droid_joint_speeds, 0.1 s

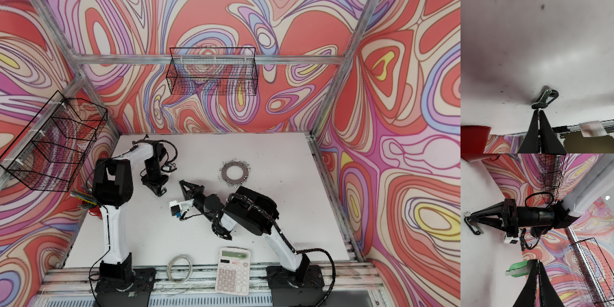R joints 56 128 51 86 8 -78, 321 122 138, 68 72 13, 8 -25 97, 2. L joints -7 130 99 -78 0 13, 347 262 24, -34 5 -94, -32 -95 7, 2. Camera -121 -65 873, 63 -1 -77, -2 -100 0

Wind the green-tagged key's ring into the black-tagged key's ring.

[0.01, -0.01, 0.00, -0.01, 0.01, 0.00, 1.00, -0.02, -0.31, -0.23, 0.13, -0.02, 0.20, 1.00]
